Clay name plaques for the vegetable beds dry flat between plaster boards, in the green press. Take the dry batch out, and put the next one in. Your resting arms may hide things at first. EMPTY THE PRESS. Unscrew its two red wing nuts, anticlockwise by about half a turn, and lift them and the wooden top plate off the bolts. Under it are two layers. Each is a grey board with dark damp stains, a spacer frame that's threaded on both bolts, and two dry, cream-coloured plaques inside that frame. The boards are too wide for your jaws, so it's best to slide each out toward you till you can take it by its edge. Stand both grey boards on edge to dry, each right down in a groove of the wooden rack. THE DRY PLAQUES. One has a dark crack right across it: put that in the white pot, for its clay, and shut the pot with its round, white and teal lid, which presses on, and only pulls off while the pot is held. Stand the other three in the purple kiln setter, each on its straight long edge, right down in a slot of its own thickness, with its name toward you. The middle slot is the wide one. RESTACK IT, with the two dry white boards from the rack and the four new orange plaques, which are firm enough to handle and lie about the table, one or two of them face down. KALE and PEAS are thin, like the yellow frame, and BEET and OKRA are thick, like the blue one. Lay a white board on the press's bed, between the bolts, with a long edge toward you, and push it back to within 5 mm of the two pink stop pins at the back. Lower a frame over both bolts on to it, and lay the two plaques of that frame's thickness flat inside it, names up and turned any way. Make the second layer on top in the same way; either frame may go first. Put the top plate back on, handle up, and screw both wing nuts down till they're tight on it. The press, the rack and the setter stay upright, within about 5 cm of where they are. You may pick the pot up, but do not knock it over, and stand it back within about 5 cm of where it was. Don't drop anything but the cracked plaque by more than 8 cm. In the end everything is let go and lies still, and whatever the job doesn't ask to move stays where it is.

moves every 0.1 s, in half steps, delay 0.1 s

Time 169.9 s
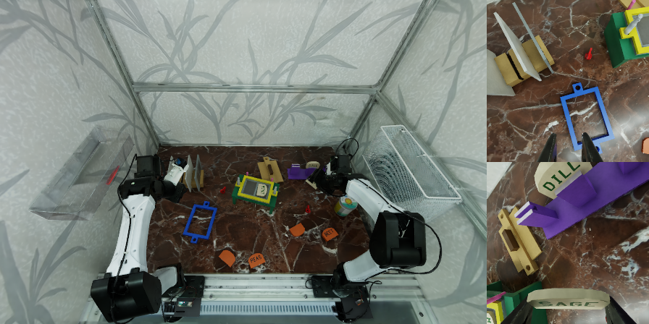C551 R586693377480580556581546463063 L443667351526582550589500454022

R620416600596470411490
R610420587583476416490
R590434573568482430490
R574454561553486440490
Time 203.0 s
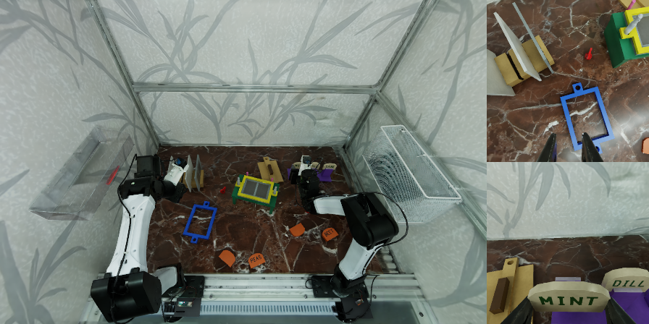C551 R572691398508527596600500492063 L443667351526582550589500454022

R495514547504498501490
R494508548506498500490
R495510541
R495510536
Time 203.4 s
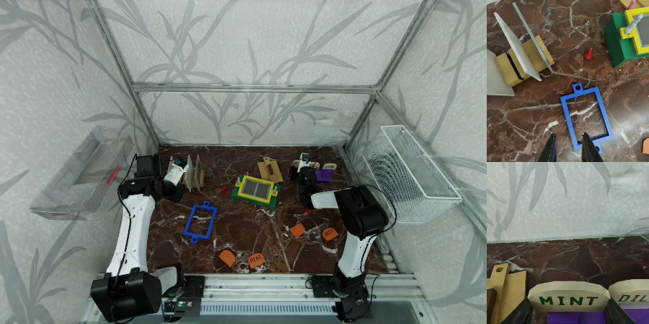C551 R573694404510527596599499490063 L443667351526582550589500454022

R494506527
R493510520
R492516515
R491522513
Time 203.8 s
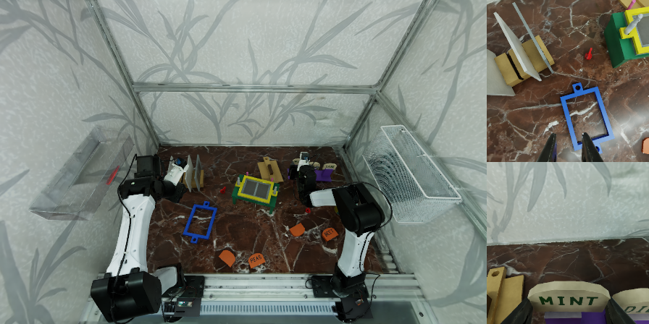C551 R573695406510526596599499490063 L443667351526582550589500454022

R492526512
R492520512
R493512510
R493508510
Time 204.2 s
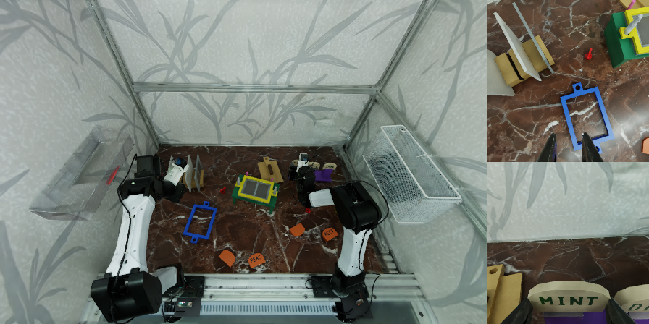C551 R573697407510526596599499490063 L443667351526582550589500454022

R493508510
R492508509
R492510509
R493508507
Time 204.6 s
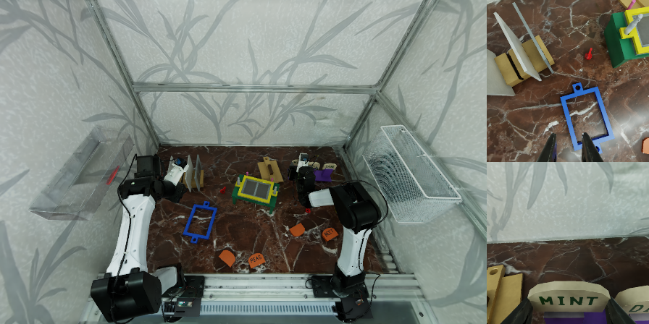C551 R573697407510526596600499490063 L443667351526582550589500454022

R495502506
R497498503
hold
hold
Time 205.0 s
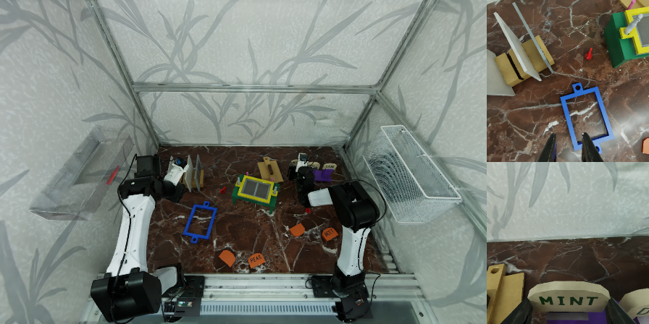C551 R572698408508526596600499491063 L443667351526582550589500454022

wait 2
R501508501
R500514500
R500520500
R500520500500498500490
R500518500
